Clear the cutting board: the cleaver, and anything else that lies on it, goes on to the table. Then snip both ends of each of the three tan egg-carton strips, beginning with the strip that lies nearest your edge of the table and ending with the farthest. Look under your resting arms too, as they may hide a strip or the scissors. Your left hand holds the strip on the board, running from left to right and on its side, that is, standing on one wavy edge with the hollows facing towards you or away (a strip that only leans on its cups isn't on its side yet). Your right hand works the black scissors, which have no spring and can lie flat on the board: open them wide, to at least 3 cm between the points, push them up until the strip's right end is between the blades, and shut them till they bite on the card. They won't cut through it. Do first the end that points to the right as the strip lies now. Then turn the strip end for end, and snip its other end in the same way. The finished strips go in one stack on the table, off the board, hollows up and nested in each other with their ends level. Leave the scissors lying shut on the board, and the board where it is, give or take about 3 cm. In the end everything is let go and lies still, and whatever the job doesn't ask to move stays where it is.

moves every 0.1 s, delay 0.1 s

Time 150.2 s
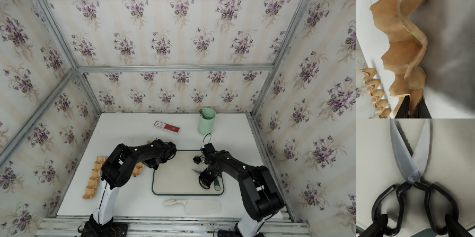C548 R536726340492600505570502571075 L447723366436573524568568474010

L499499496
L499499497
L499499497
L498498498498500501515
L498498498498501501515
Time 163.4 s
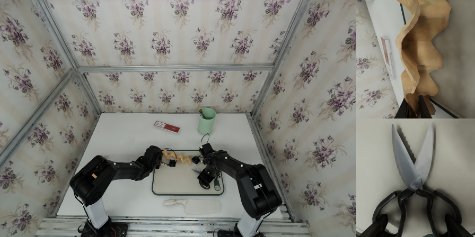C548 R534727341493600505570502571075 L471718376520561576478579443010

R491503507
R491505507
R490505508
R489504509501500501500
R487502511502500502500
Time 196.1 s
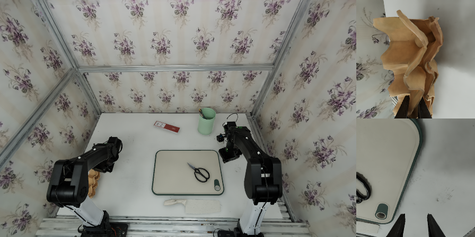C548 R561710358498600500594502535028 L387714351435576500576565498010

L500502499
hold
hold
L498498499499500501514
L496496499499500501511
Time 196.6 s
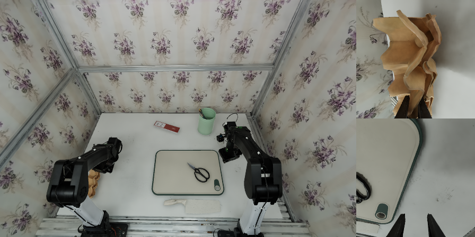C548 R561710358498600500594502535028 L387715351435576500576565498011

L496496497498499501511
L496496496499498500500
L503490494498498500500
L509485492497497500500
L518480494497499498500
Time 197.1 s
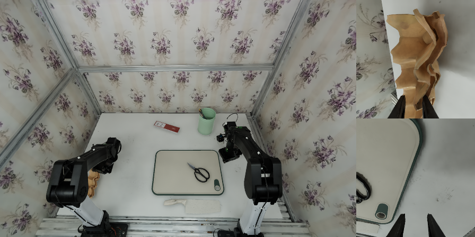C548 R561710358498600500594502535028 L386714349435576497576565497021

L524477498498501495500
L527479499498503485508
L528481498498504476508
L527480497499505464517
L525480497499506456513
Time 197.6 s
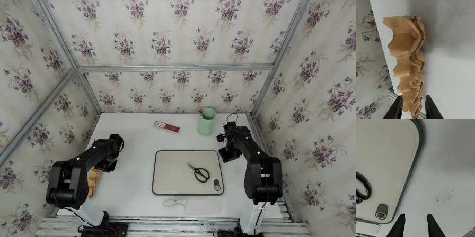C548 R561710358498600500594502535028 L395709350451587496587549492035

L521479497500505453520
L521479499501505453514
L514481502502503465513
L506483504503501477506
L506489504502501487500
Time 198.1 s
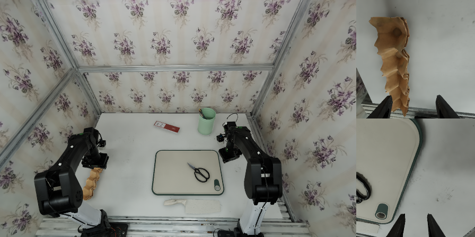C548 R561710358498600500594502535028 L394702350494600498600506496060

L507494502501502492500
L507495502501502495500
L505494502501502497500
L504494502
L503494502
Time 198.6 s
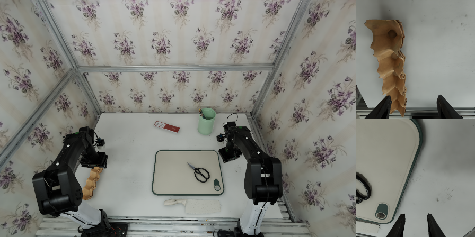C548 R561710358498600500594502535028 L395702350500600498600500495060

L503495502
L502496502
L501498501
hold
hold
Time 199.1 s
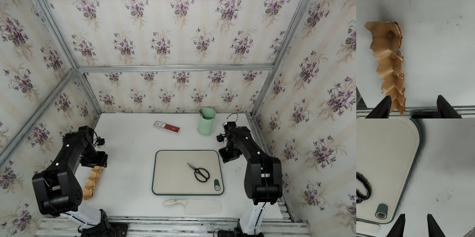C548 R561710358498600500594502535028 L396701350501600499600499494060

hold
hold
hold
hold
hold
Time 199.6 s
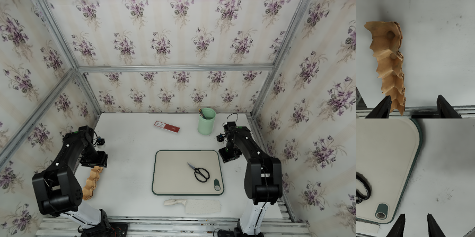C548 R561710358498600500594502535028 L396701350501600499600499494060

hold
hold
hold
hold
hold
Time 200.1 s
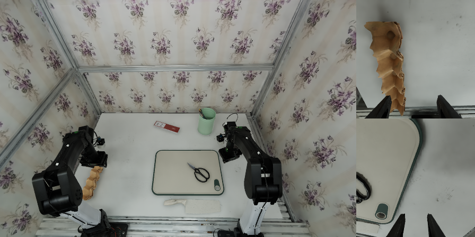C548 R561710358498600500594502535028 L396700350501600499600499494060

hold
hold
hold
hold
hold
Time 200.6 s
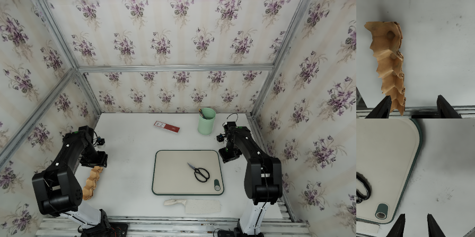C548 R561710358498600500594502535028 L396700350501600499600499494060

done
